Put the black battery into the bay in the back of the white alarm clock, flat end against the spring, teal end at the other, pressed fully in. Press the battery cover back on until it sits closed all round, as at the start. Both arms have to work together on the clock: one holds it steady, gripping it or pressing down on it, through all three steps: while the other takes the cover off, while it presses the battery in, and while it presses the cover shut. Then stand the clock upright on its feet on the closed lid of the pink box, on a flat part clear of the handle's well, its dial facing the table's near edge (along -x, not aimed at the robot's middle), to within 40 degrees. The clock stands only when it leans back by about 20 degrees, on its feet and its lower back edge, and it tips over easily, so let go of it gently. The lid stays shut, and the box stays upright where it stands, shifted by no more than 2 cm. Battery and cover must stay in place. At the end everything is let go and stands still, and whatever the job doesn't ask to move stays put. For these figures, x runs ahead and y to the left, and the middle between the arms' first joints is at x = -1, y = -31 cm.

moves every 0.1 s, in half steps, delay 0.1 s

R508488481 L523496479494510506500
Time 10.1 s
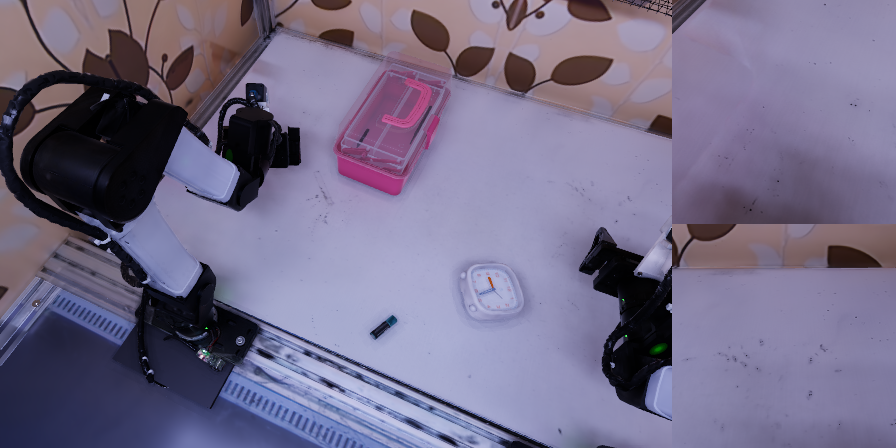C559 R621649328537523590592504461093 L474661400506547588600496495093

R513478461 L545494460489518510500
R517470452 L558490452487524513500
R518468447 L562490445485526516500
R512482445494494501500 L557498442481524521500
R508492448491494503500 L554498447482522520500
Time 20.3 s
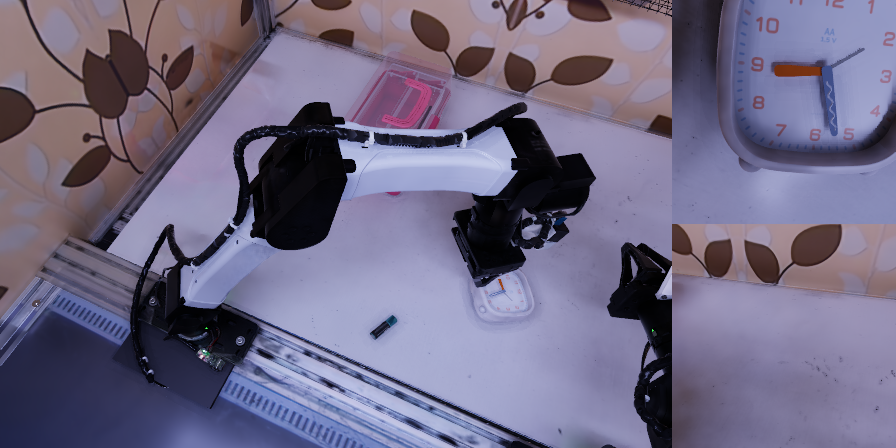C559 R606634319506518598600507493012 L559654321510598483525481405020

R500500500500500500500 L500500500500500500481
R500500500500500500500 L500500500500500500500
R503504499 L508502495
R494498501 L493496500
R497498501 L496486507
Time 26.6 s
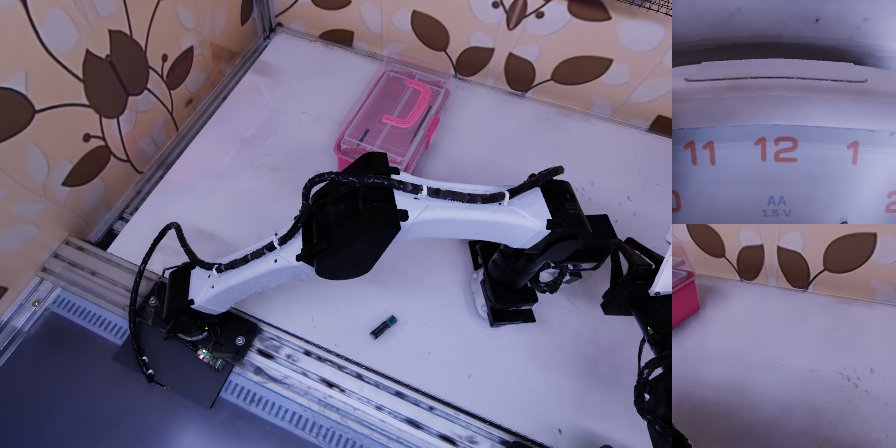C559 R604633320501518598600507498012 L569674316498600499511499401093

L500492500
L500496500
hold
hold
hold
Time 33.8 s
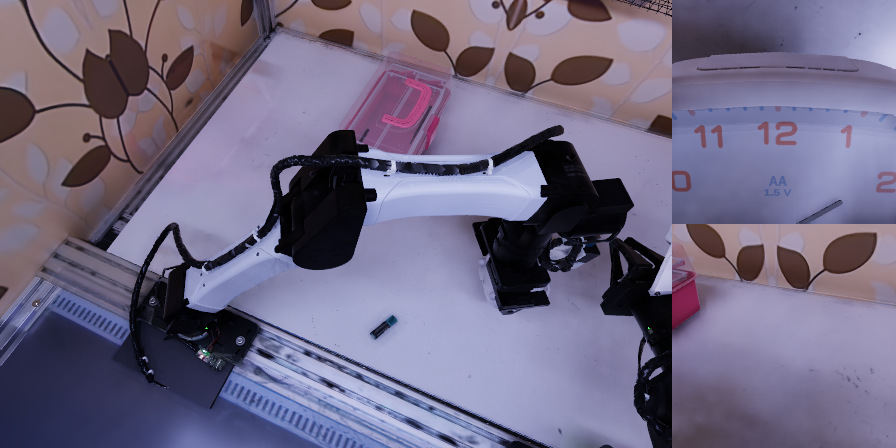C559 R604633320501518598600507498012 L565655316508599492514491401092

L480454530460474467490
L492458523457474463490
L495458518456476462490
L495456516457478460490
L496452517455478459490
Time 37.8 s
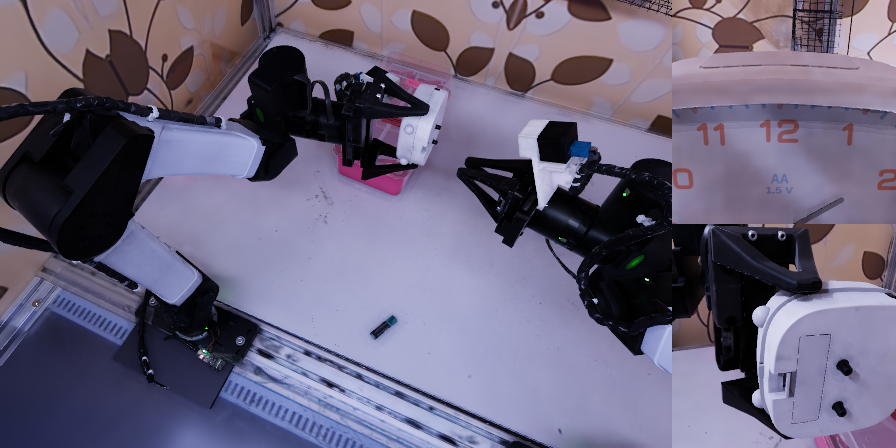C559 R546608333423505564564501577012 L535608347595494471496400509092

L494502506504498493490
L496504507506498494490
L496508507505498496490
L497506505505498496490
L497502501505500496490
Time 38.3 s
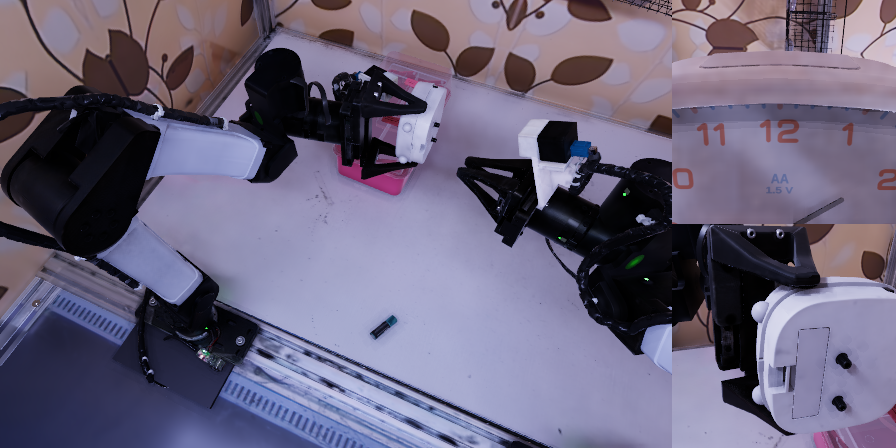C559 R546608333423505564564501577012 L534608348596493471495400509092

L498496499505500496490
L498494499
hold
hold
hold
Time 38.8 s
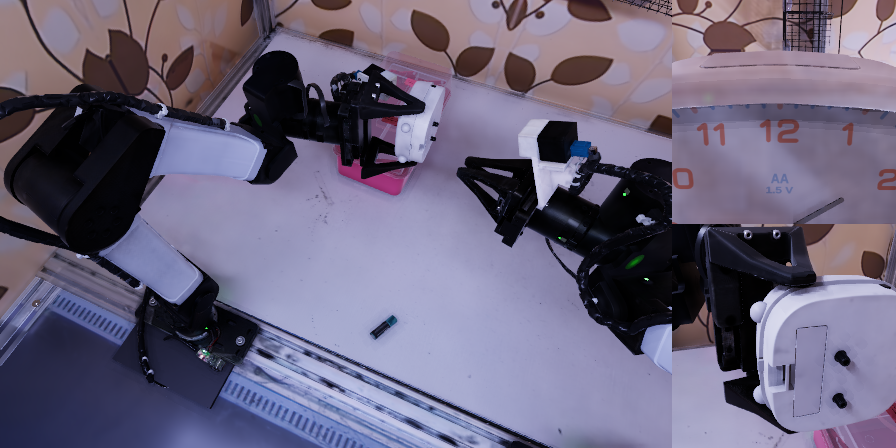C559 R546608333423505564564501577012 L534608348595492471493400506092

hold
R487502513
R475502524497500501500
R475502524
R476498522
R480494520
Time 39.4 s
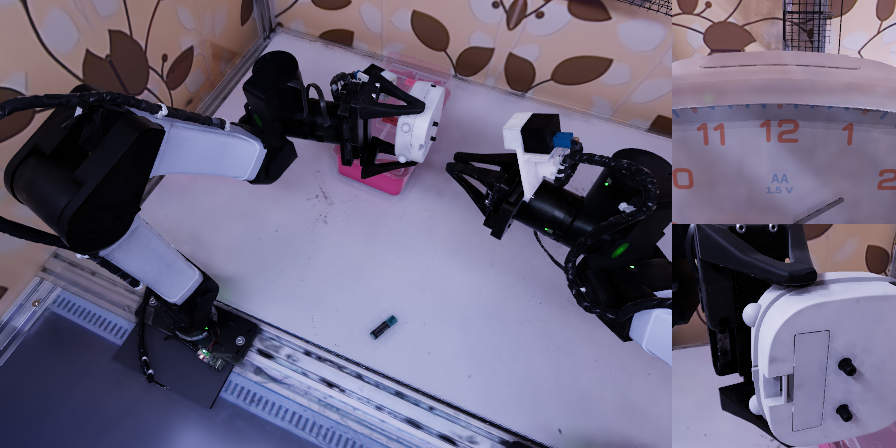C559 R543610337423507563564502577012 L534608348595492471493400506092

R480492520501502503500
R482494517
R488494511
R488494511
R486494510
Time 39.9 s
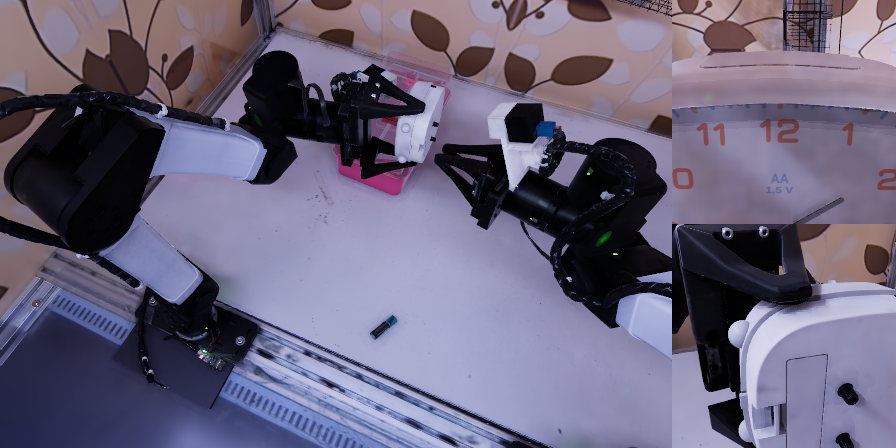C559 R540609340424507564564503577012 L534608348595492471493400507092

R483496511
R483496511
R488496507
R492494505
R494494501
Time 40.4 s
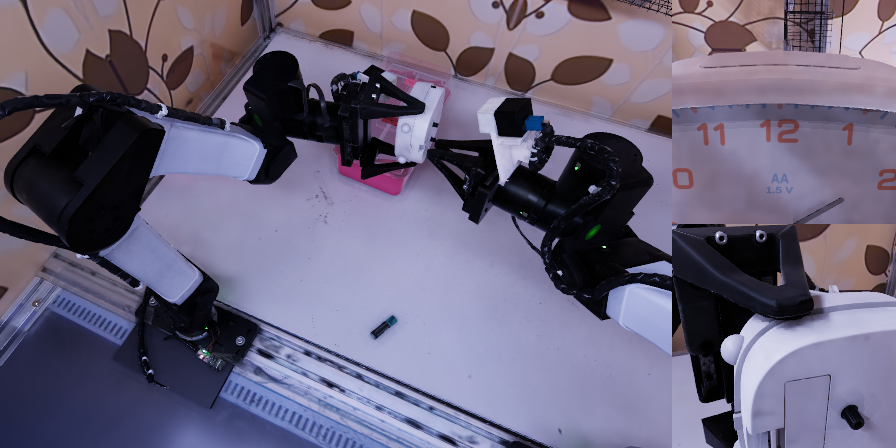C559 R538610342424507564564503576012 L534608348595492471494400507092

R496494499
R496496499
R496496499
R496496499
hold
hold
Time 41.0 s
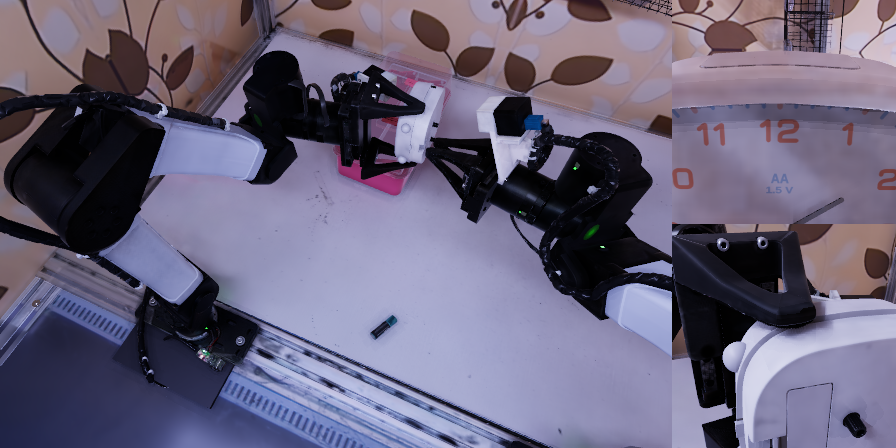C559 R537609342423506564564503577012 L534608348595492471494400507092

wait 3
R496502502
R495502504501502498500
R492502505
R492500505
R494500506
R494500506
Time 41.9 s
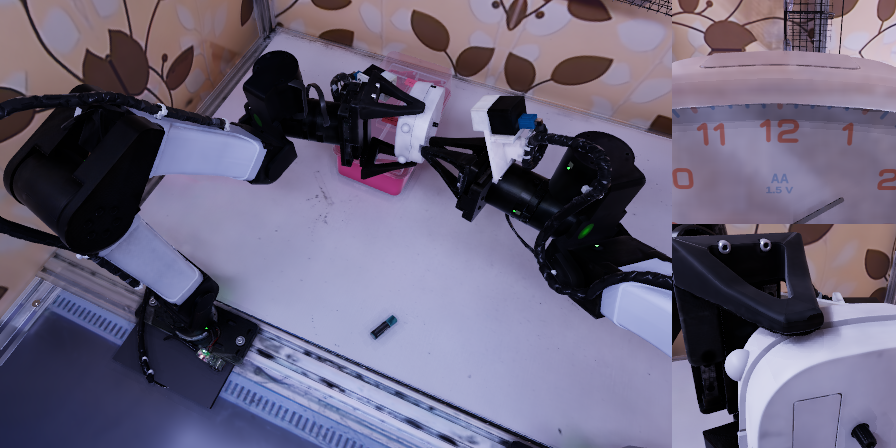C559 R536609343424506564565503576012 L534608348595492471494400507092

R493502507
R493502507
R493502507
R491502506
R492502505 L502500497
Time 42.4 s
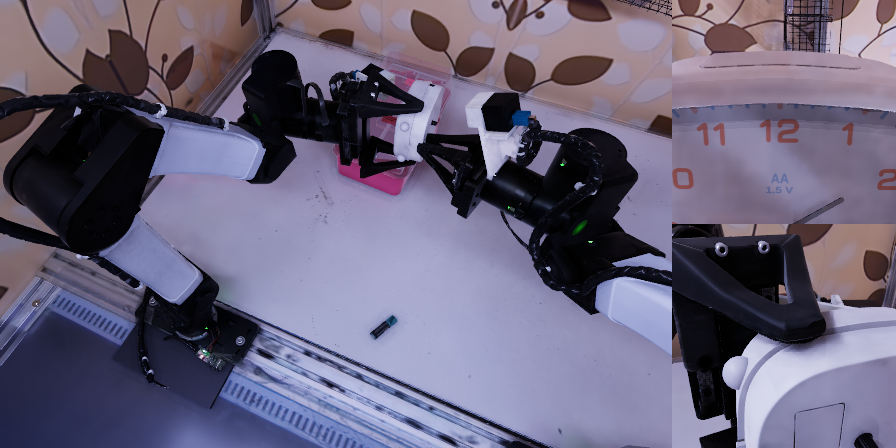C559 R535609344424506565565502576012 L534608349596492472494400507092

R493502503 L502500497
R494502501 L503500495
R494502501 L502500497
R494502501 L502500497
R494502501 L502500497
R493502500 L502500497
R494502498 L503500495
R494502498501498498488 L503500495
R494502498501498498488 L503500495
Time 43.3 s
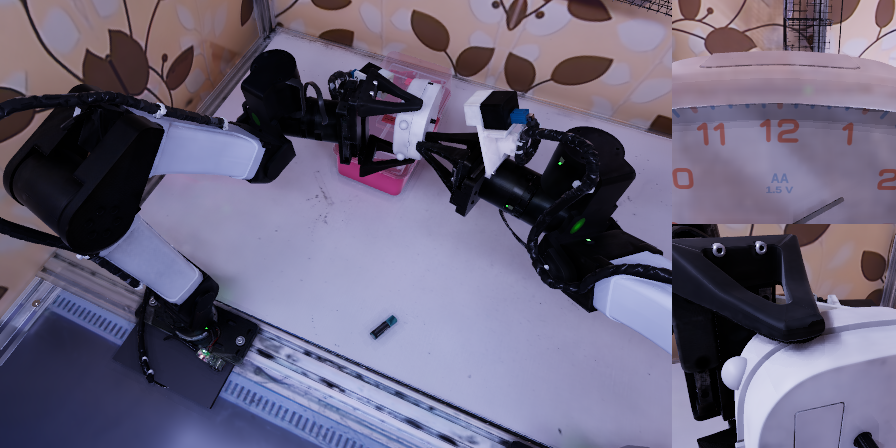C559 R535609345425506566566502575004 L534608350596492474493400507092

R492502497 L502500494
R494502498 L501500491
R493502496 L501502491
R500500500500500500500 L501502491
L501502491
L501500491
L501502491
L501500491
L501502491
L501500491
L501500491
L501500491
R502500497 L501502491
R503500495 L501500491
R504500493 L501500491
R508500491 L501502491
R511500490 L501500491
R514500490 L501500491
R518500488 L501502491
R520500487 L501500491
R521498485 L500500493
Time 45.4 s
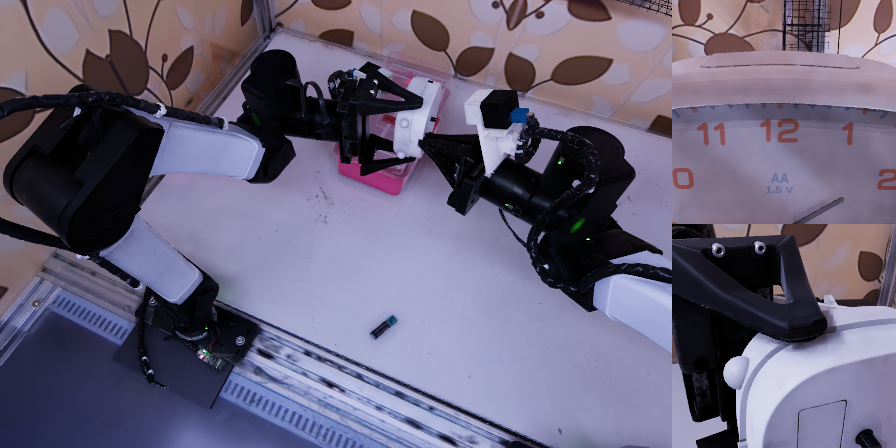C559 R535609345425506566566502575001 L534608350596492474493400507092

R521498483 L500500493
R523498484 L499500494
R524498485
R533498483
R538496482
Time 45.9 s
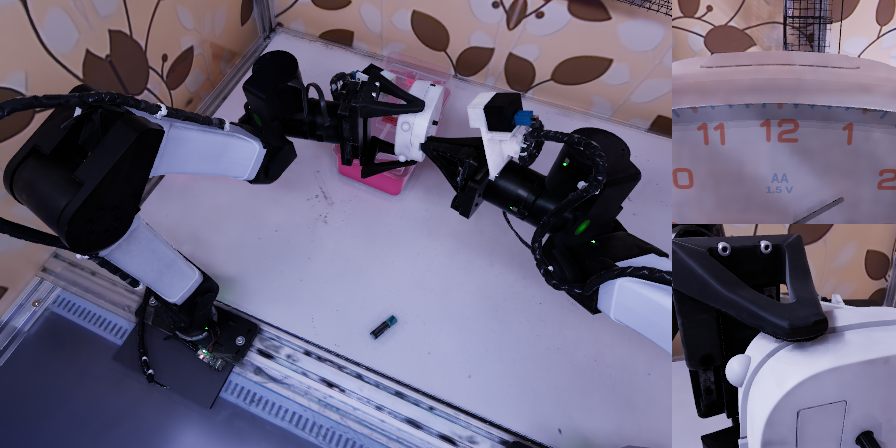C559 R535609343423506564564502577001 L534608348596492472494400507092

R544496481 L498500506
R542496487502506501500 L498500511
R541496488502506501500 L498500513
R538498489500506500500 L498500513500494500490
R534502484 L499500516500492500490
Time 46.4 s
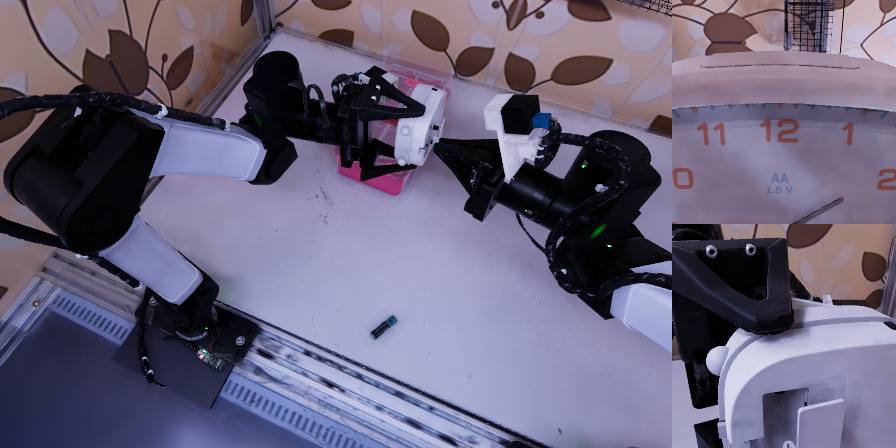C559 R540608342424505565565502576001 L534608346594492468494400506092

R532504480 L502500516500492500490
R527508480 L503500514498492499490
R522512481 L503500514498492499490
R516516482 L501500513497494501490
R515518484 L501500510
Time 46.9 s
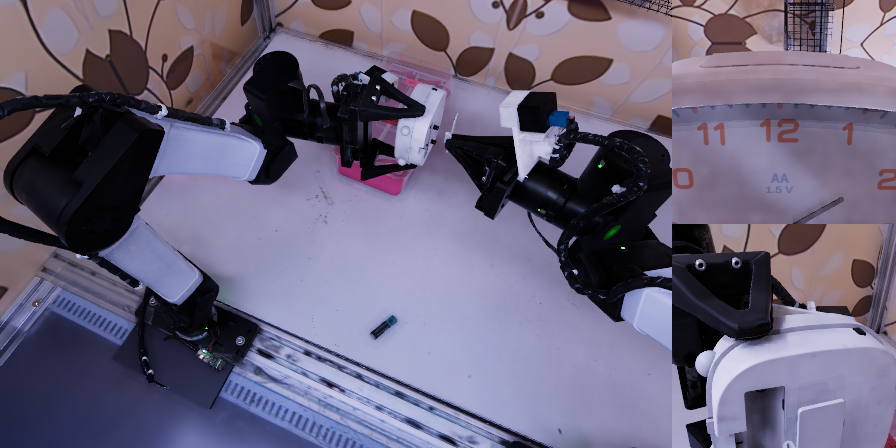C559 R542606342425504566566501575001 L534608347595492470493400506092

R514516485 L500500507
R514514485 L499500504
R512510489
R507506493
R502506497
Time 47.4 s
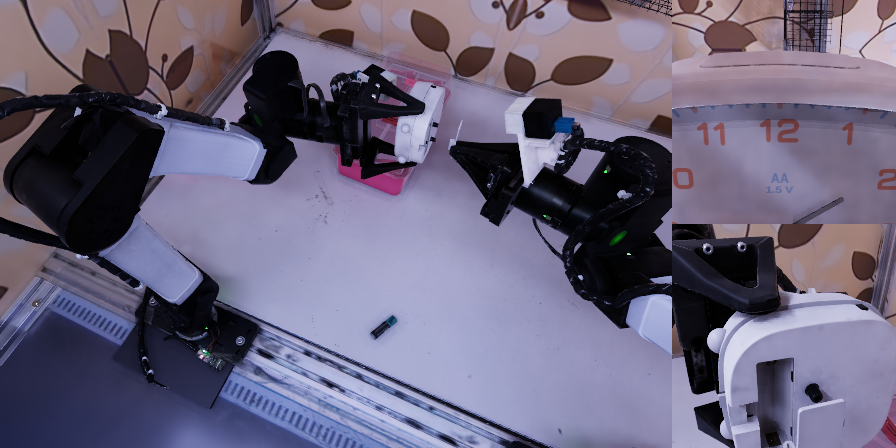C559 R544607340425505566566503575001 L534608348595492471494400506092

R501504498
hold
hold
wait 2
R515512481494502491500
R528528464484502485500
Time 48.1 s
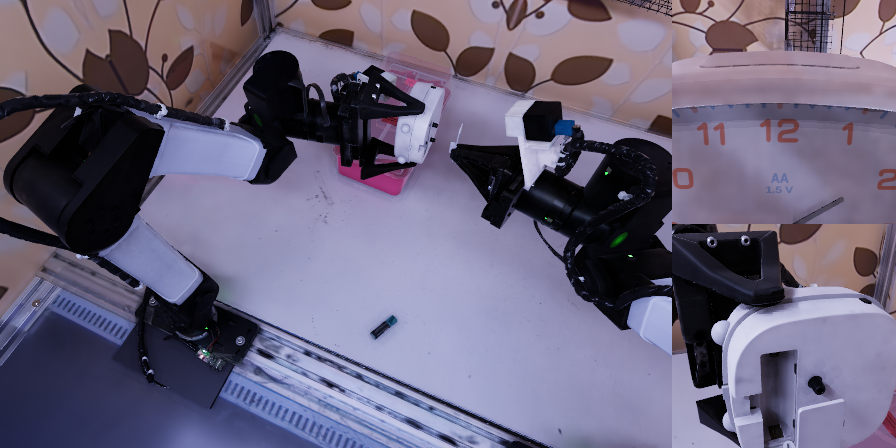C559 R545609339425507566566503575001 L534608348595492471494400507092

R528546456473502475500
R517564459464500472500
R507582464457500467500
R505582470454502465500
R505574470457502463500
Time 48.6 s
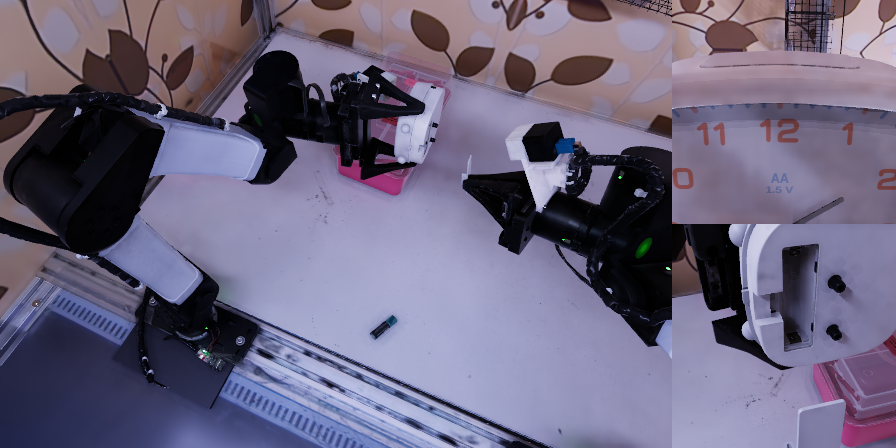C559 R550618332429531563568506573001 L534608348595492471494400507092

R505568467457502463500
R505572467458502461500
R506576468456504462500
R508582469454504461500
R511580469454504461500
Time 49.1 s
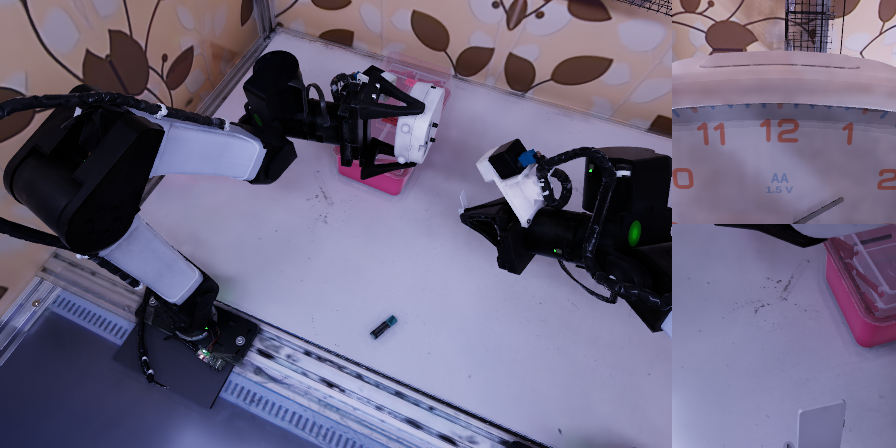C559 R550629325439559552570509571001 L534608348595492471494400507092

R512576467457504460500
R512572467457504460500
R512570467457502460500
R512570467457502460500
R513570465458504461500
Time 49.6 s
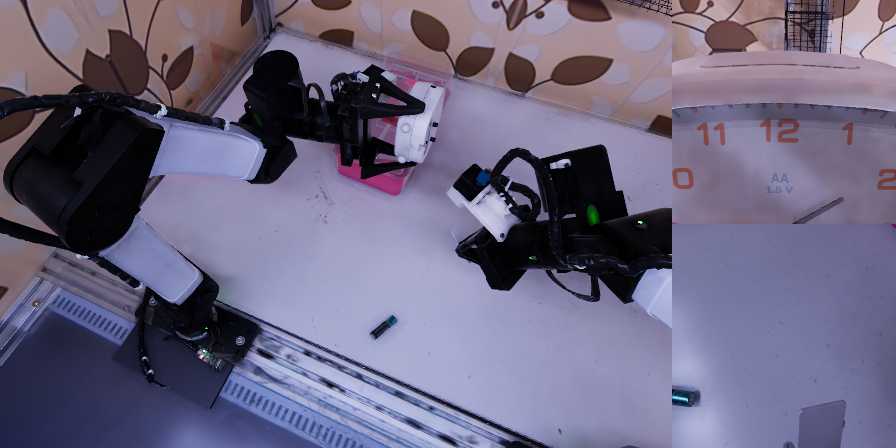C559 R551642320455583534572512568001 L534608348595492471494400507092

R512568463458504461500
R514566464458504461500
R513564465458506461500
R514570464457506460500
R515574462457506460500
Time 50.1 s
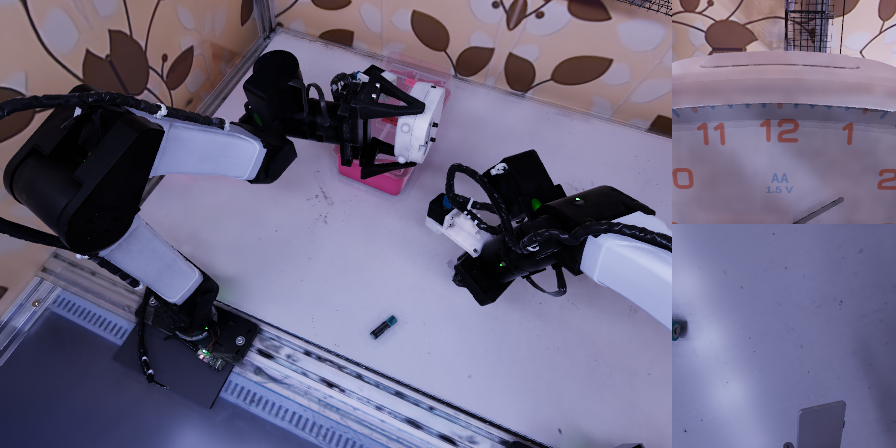C559 R552654314475596511575512565001 L534608348595492471494400507092

R513576468465506465500
R512570477474506474500
R508560484484504480500
R507554485488504485500
R505550484489502488500
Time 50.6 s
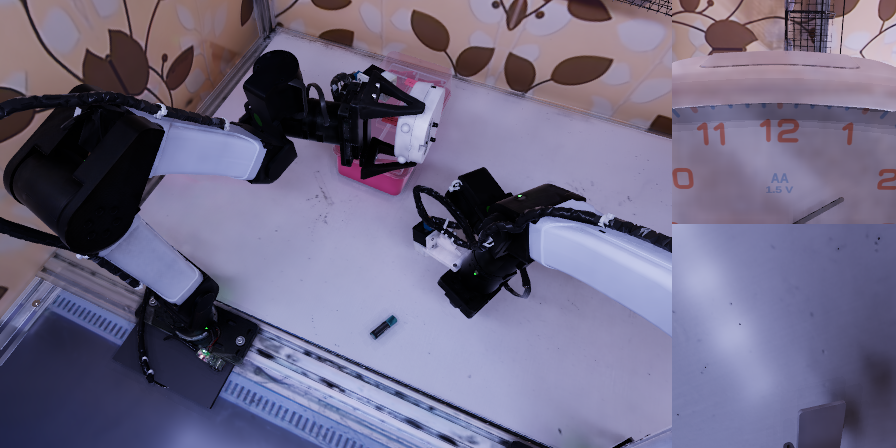C559 R553666311488599498577511562001 L534608348595492471494400507092

R504544486490502489500
R504536491492502490500
R502534489491500492500
R503532488493500493500
R504534486491500492500
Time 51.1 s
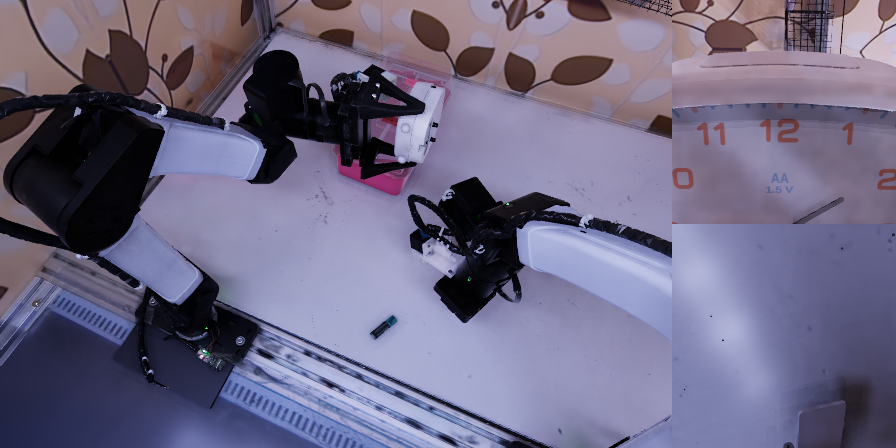C559 R553670311489599498578510562001 L534608348595492471494400507092

R504534486491500492500
R504534486491500492500
R505534484491500492500
R505528484493500493500
R504522486493500493500
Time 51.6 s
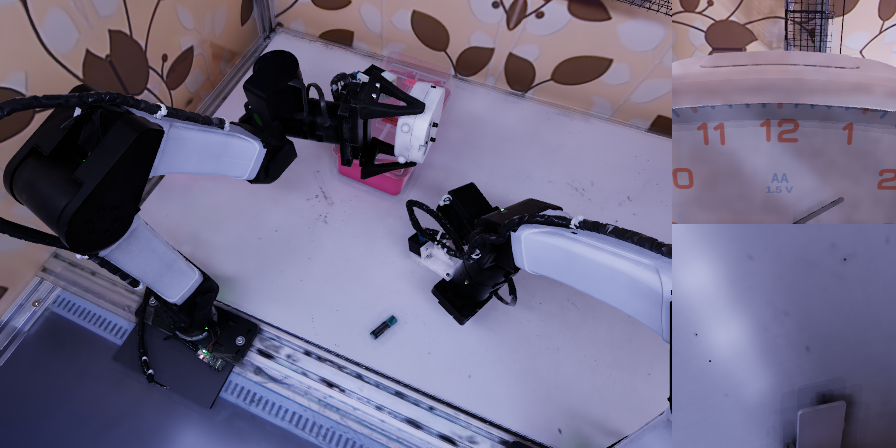C559 R553673311489599498578510562001 L534608348595492471494400507092

R505522484491500492500
R506522483491500492500
R506522483491500492500
R506522483491500492500
R505522482491500492500
R506520483490500493500
R506520483490500493500
R506520483489500495500
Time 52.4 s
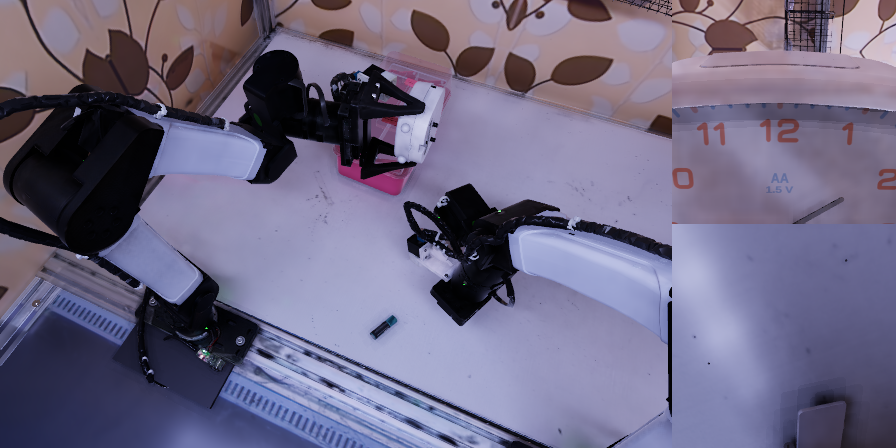C559 R553673311490599498578509562001 L534608348595492471494400507092

R505520484491500496500
R505512484491500496500
R505504484491500496500
R505504484491500496514
R504504486491500496508
R504504486491500496505
R502502489493500496500
R502502489492500497500
R502502489492500497500
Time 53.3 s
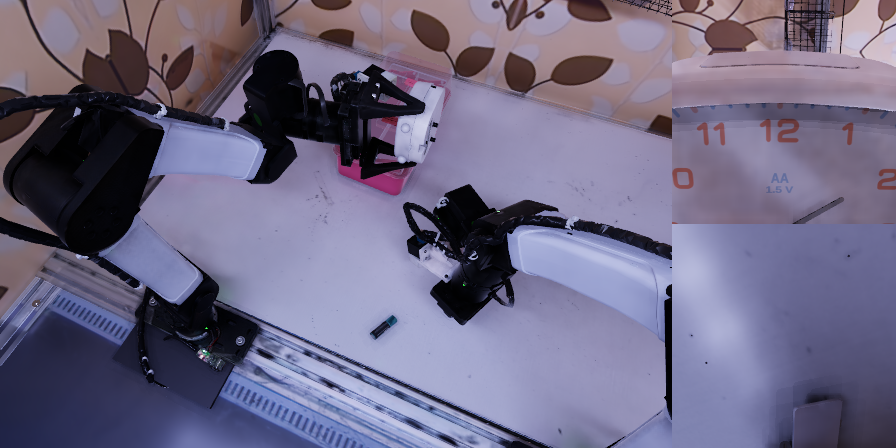C559 R553674311491600497578509562007 L534608348595492471494400507092

R502500489494500498500
R502502489483500511500
R504502491475500524500
R500502493467500536500
R500502493463500543500
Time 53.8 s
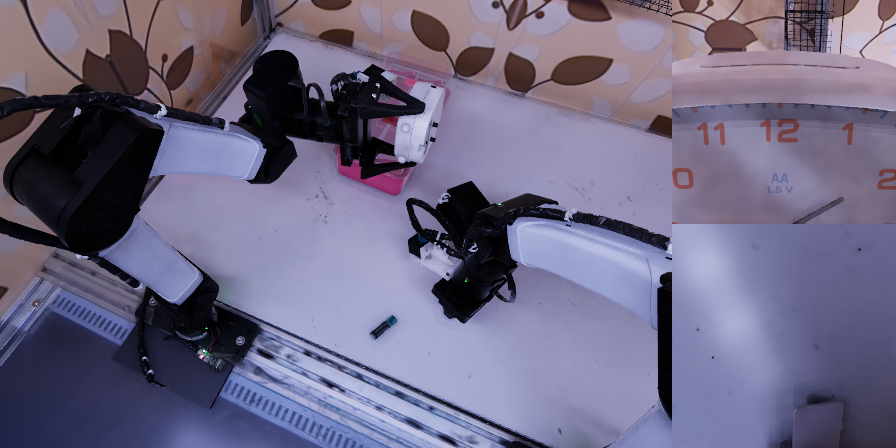C559 R553674310483598487578521559007 L534608348595492471494400507092

R498502492463496545500
R497502491465494546500
R497502491468494546500
R497502491468494546500
R497504491468494546500
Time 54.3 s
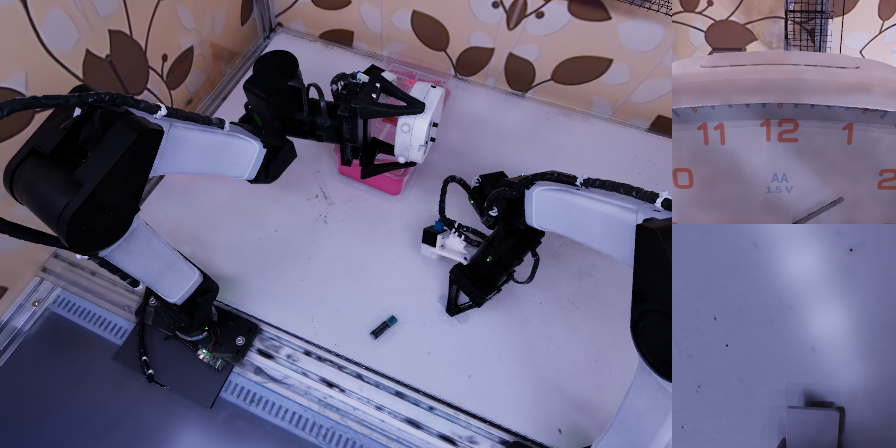C559 R554673311457584466568554549007 L534608348595492471494400507092

R497504491467494548500
R498506489467494548500
R498506489470494547500
R498498489481492533500
R499490490494492520500
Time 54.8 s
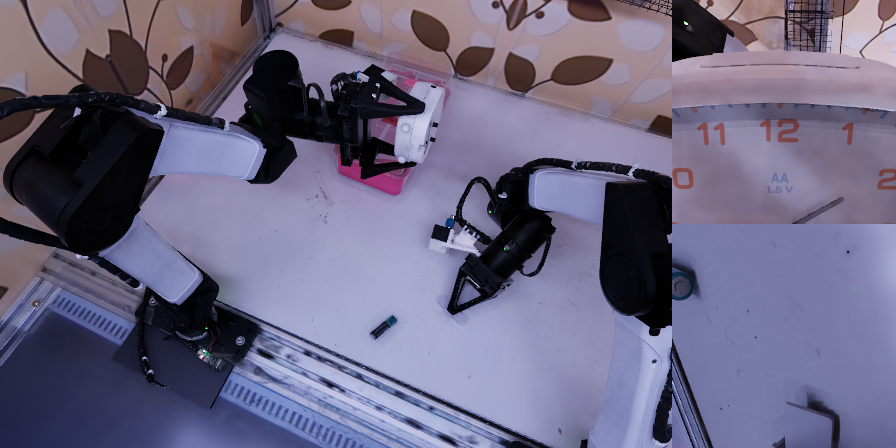C559 R554673311436558450550582530007 L534608348595492471494400507092

R502484494503492509500
R503476499507494504500
R503470499505496503500
R503462499505496503500
R503464502505498503500
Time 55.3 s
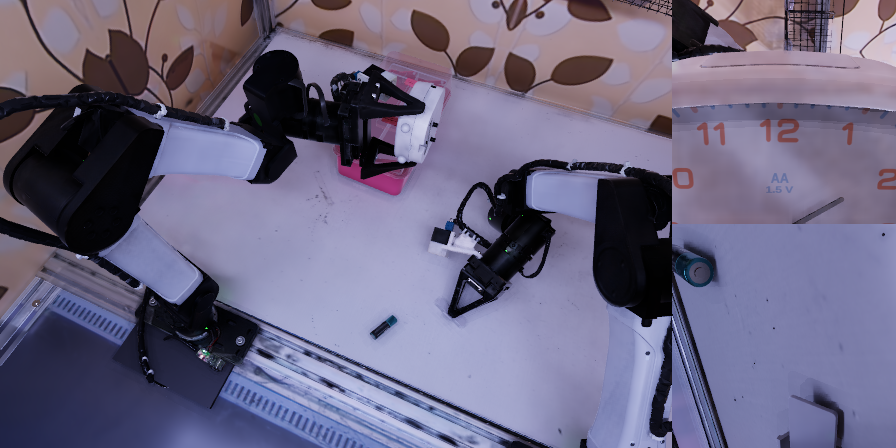C559 R554673309436556447547583530007 L534608348595492471494400507092

R501466506508498503500
R503470507508498503500
R502470508509498504500
R502470508509498504500
R502472508509498504500
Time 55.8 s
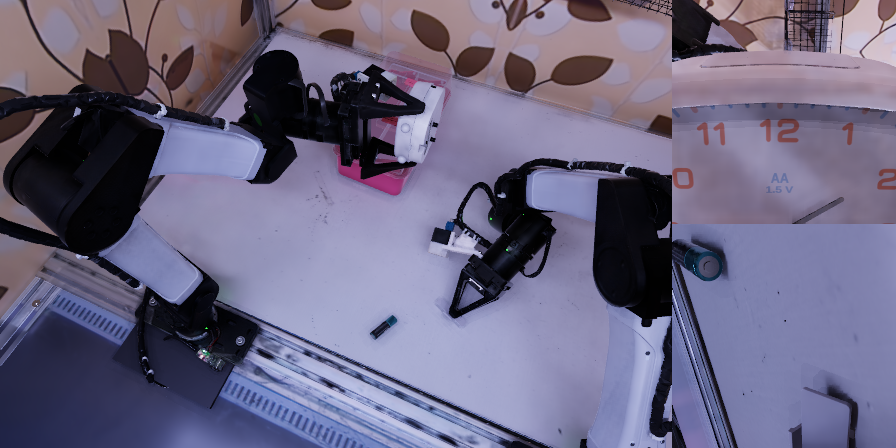C559 R554672309436555446547583530007 L534608348595492471494400507092

R503476507508498503500
R501482506506500502500
R502492501
hold
hold
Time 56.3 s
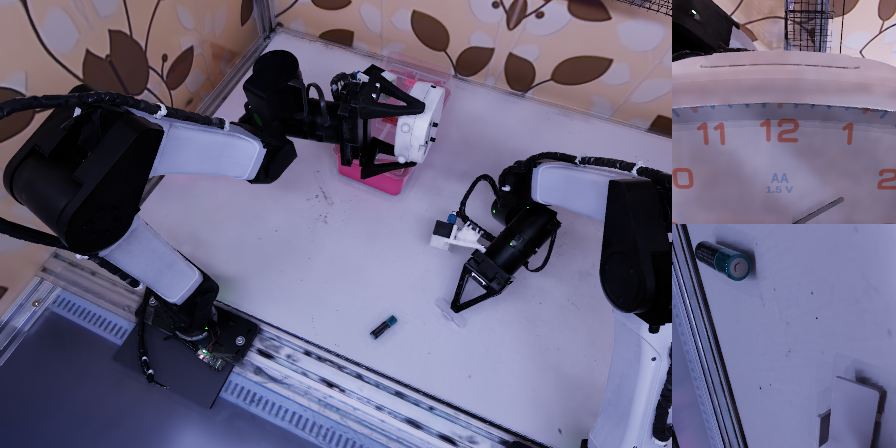C559 R554668310436556448545583533007 L534608348595492471494400507092

hold
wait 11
R499492502509500489523 L487500527500490500490
R497482501520498477523 L472500554500480500490
R501480503520500477512 L472500554500480500490
R493480507527490480500 L483502530500488500490
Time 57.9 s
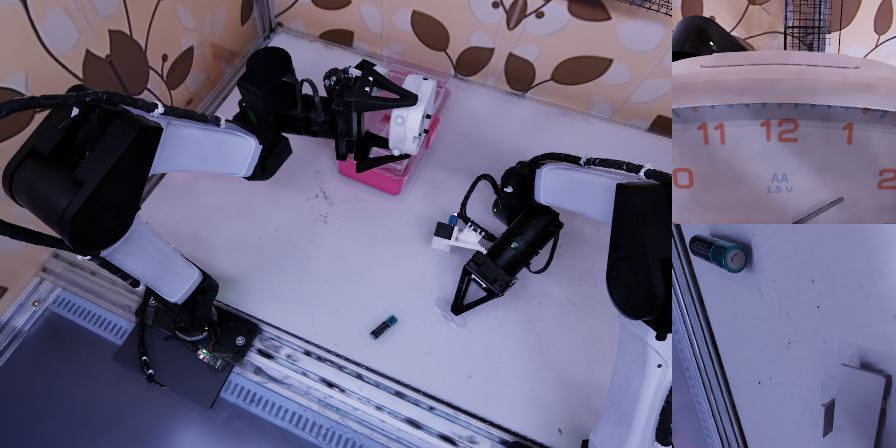C559 R554665309440563451550577538029 L530608354597492479493400506092

R490490508529482481500 L497502508
R486500503531472485500
R483500504533466490500
R484500506532460495500
R483500508533458497500
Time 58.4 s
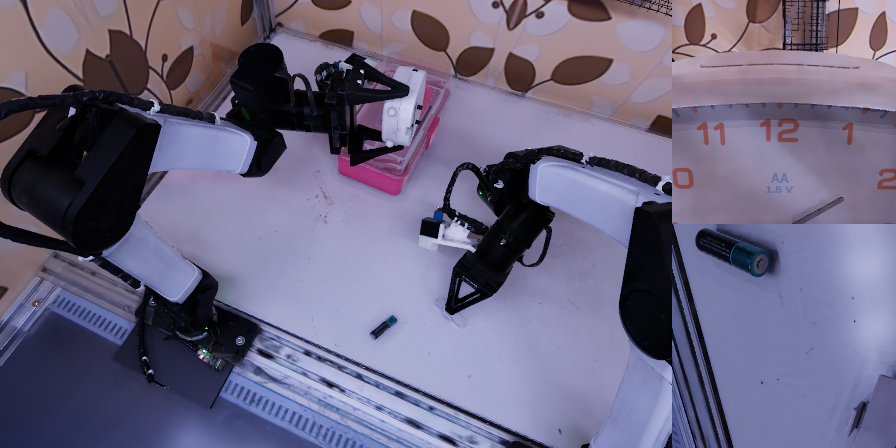C559 R551663308453576455548565559029 L530608355598492480493400506092

R482498510536454500500
R479494515538452503500
R478492519539452506500
R477494521537452505500
R477494521536452507500
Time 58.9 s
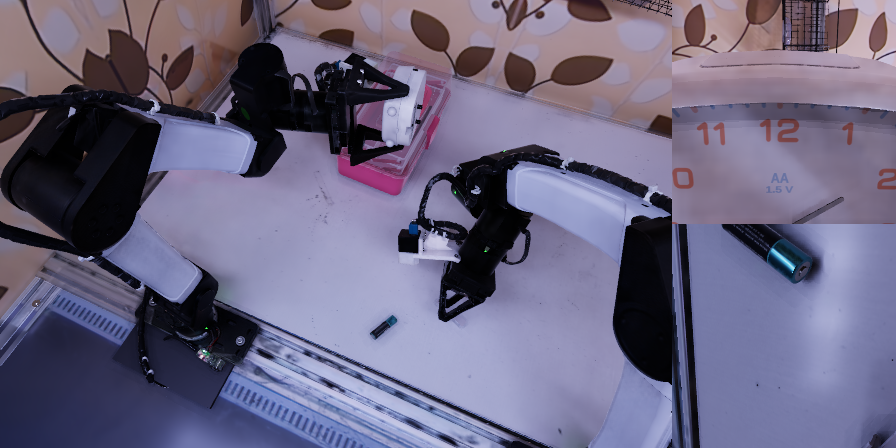C559 R547663307465583456528554579029 L530608355598492480493400506092

R474494521538450508500
R474492521538450508500
R473492523538450508500
R473492523537450510500
R472492525537450510500
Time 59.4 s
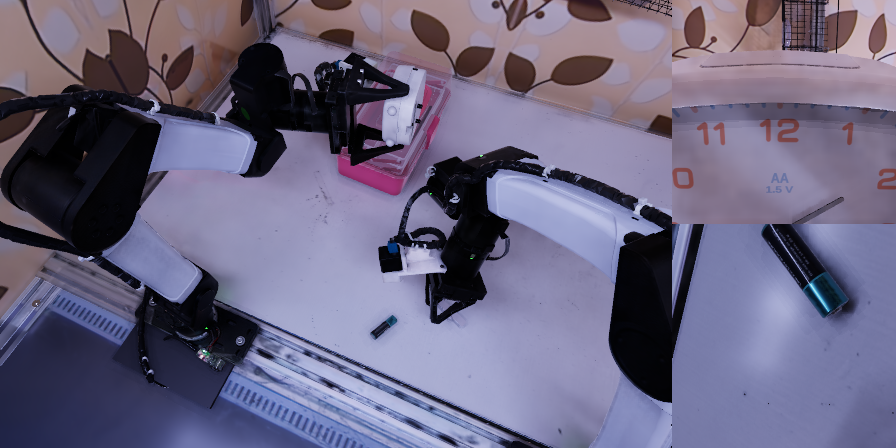C559 R542663307474588461500540591029 L530608356598492480493400506092

R472492525537450510500
R470492524537450510500
R470492524537450510500
R471492522537450510500
R480496520527464506500
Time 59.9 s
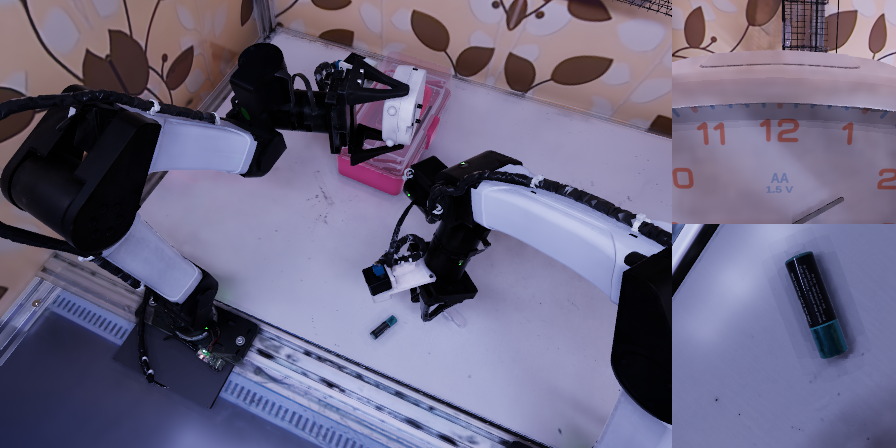C559 R538662308480594471470523593029 L530608356598492480493400506092

R482498517524466506500
R481500514523466505500
R481500511523468505500
R478496512524466506500
R477496514524464506500
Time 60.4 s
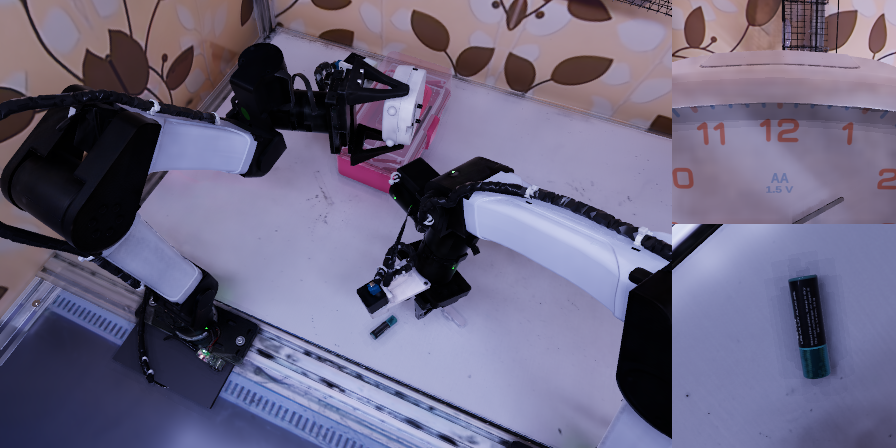C559 R535661308483596477452512587029 L530608356598492480493400506092

R479496515524468506500
R484498514518476505500
R490498512512486503500
R491498513511492502500
R492498512509496501500
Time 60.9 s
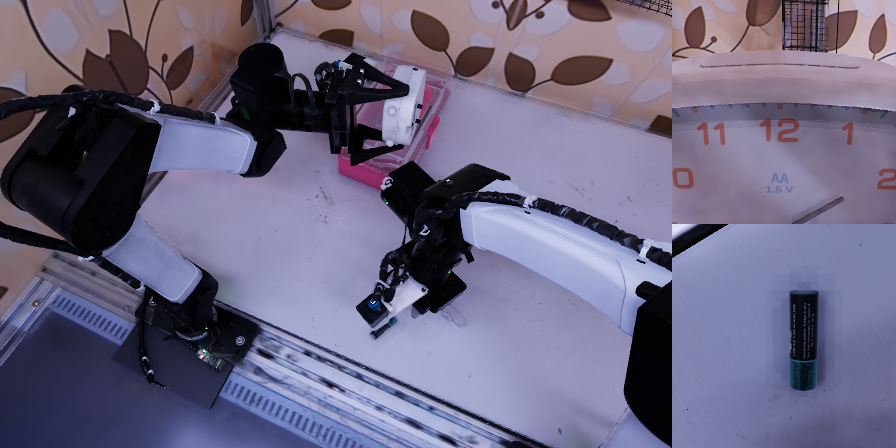C559 R533661309484597482441505581029 L530608356598492480493400506092

R491498511508496503500
R491498511508496503500
R492498509506498502500
R494498506
R498498503
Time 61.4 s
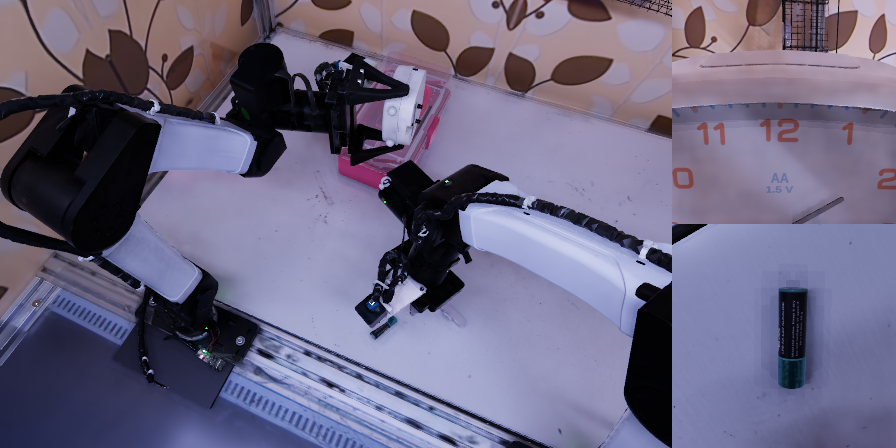C559 R532661310484597484440503580029 L530608356598492480493400506092

hold
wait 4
R497512498
R492526495
R489540491
R489546488
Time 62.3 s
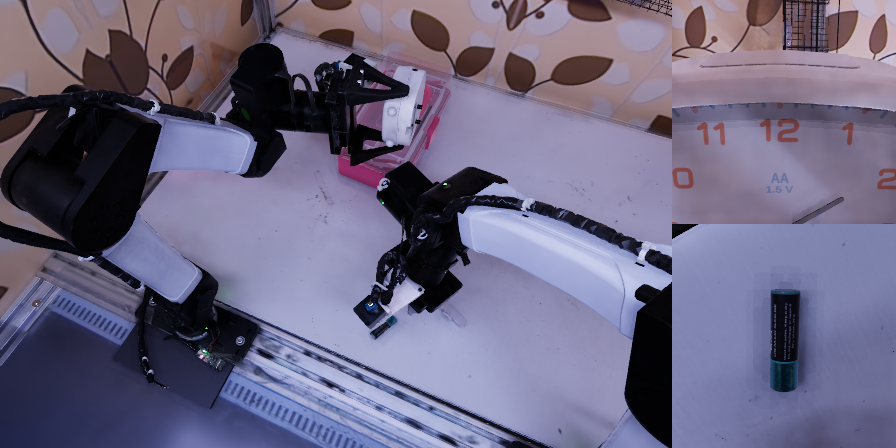C559 R531663309483598485439501579029 L530608356598492480493400506092

R487550491
R487548494
R489544495
R493544496
R496546495495504497500
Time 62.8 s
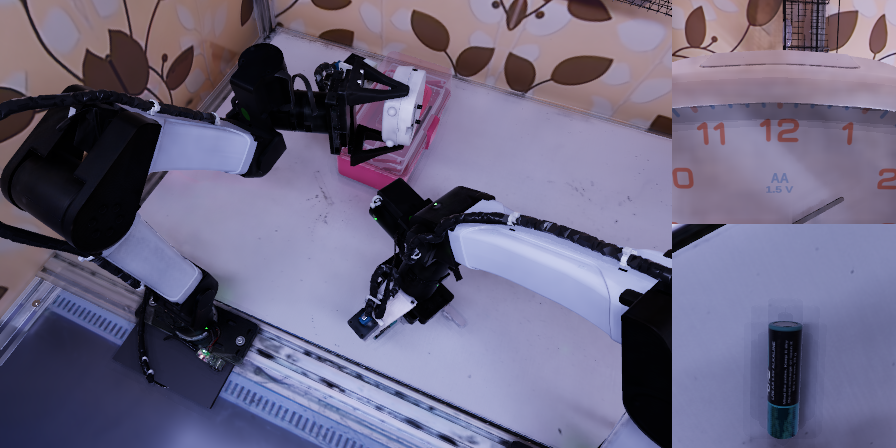C559 R529667308482598488439499579029 L530608356598492480493400506092

R499542494493504496500
R500542493493502496500
R500540493493502496500
R501540491493502496500
R502538489493502496500
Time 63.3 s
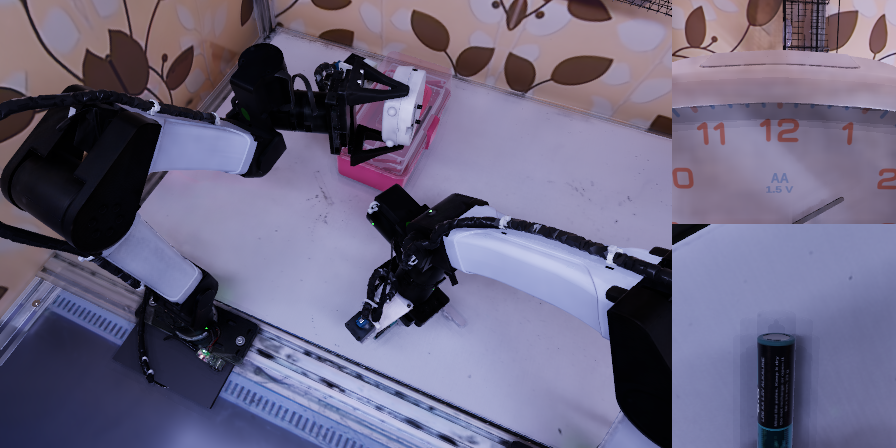C559 R529670308482598488439498579029 L530608356598492480493400506092

R504536491493502496500
R503534492493502496500
R503534492492502495500
R503532492492502495500
R504530491492502495500
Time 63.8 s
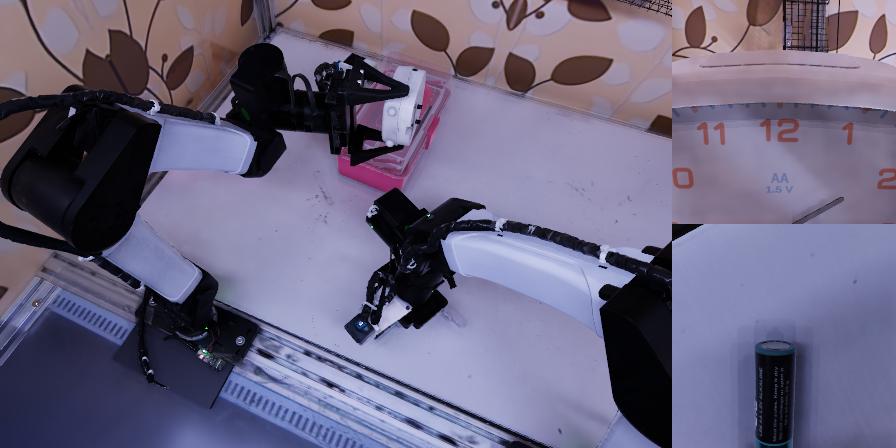C559 R528672308482598488439498579029 L530608356598492480493400506092

R503526492493502496500
R503524492493502496500
R504522491493502496500
R503514492
R502506497
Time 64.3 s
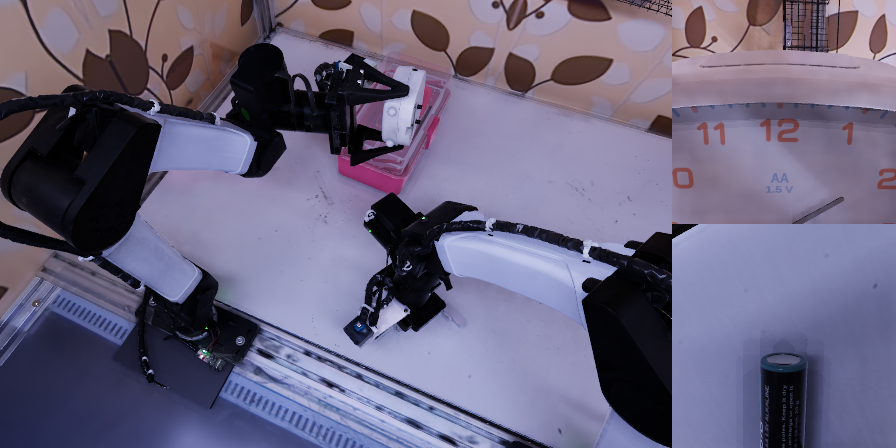C559 R529675307483598486440501580029 L530608356598492480493400506092

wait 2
R499496497
R499490497
R499490497
R499490497
R499490497
R499490497
R499490497
R499492502
R497492505
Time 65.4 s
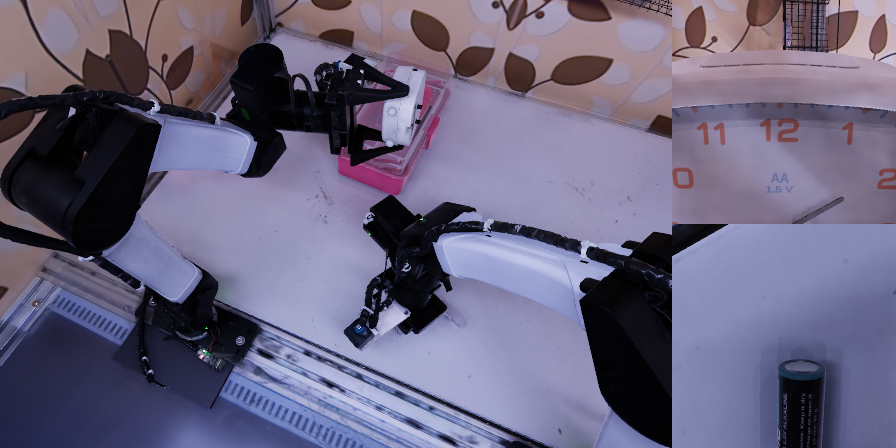C559 R529675306485597484440504580029 L530608356598492480493400506092

R496492507
R496494507
R497496505
R498496503
hold
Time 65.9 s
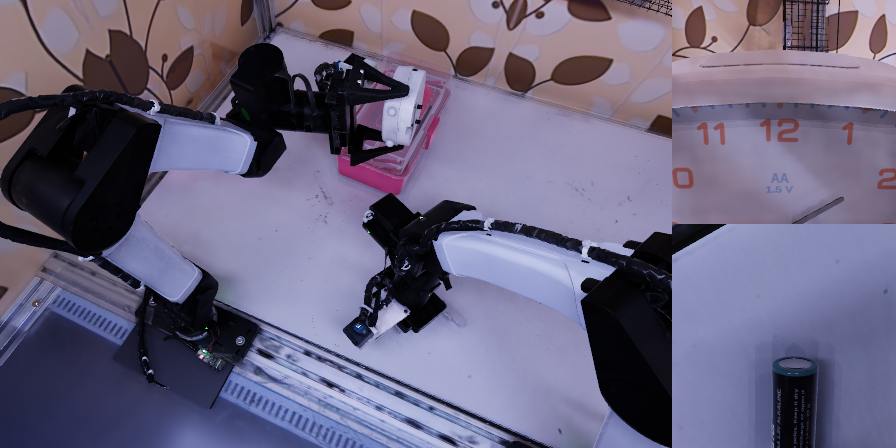C559 R529674307484598484440503580029 L530608356598492480493400506092

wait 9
R499496502
hold
hold
hold
hold
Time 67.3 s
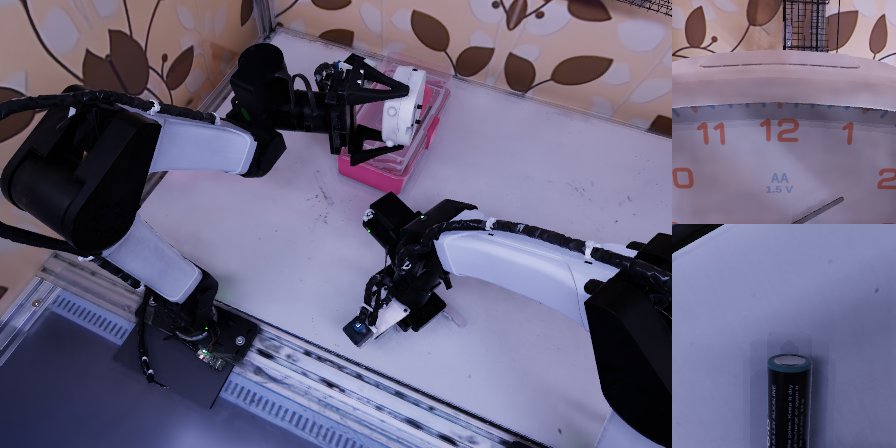C559 R529674307484598485440502580029 L530608356598492480493400506092

hold
R501502498
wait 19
R500502500
R500504500
hold
hold
hold
hold
R500502500500500500470
R500502500500500500470
R500502500500500500487
